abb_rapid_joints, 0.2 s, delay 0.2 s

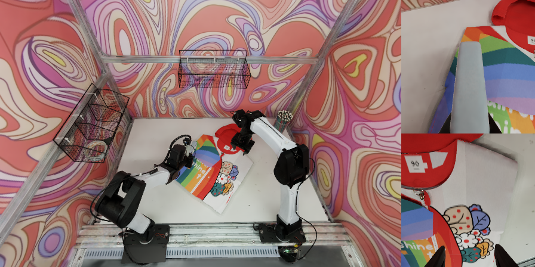R joints 22 119 111 -82 -4 59, 363 -147 142, -3 5 -100, -62 -79 -2, 49. L joints -28 88 38 15 -4 -2, 373 124 103, 76 -31 -57, -38 -92 0, 24. Camera -126 66 878, 64 -1 -77, -1 -100 0
T_ROB_R: MoveAbsJ [22.1,119.2,110.8,-81.9,-4.1,59.2], vmax, fine, tool0;
T_ROB_R: g_MoveTo 49.2;
T_ROB_L: MoveAbsJ [-28.3,88.3,38.2,15.0,-3.8,-2.5], vmax, fine, tool0;
T_ROB_L: g_MoveTo 24.3;

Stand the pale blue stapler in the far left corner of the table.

T_ROB_R: MoveAbsJ [24.4,117.0,105.6,-76.1,-1.9,50.7], vmax, fine, tool0;
T_ROB_R: g_MoveTo 50.3;
T_ROB_L: MoveAbsJ [-19.9,88.7,38.8,16.3,-0.2,0.4], vmax, fine, tool0;
T_ROB_L: g_MoveTo 0.0;
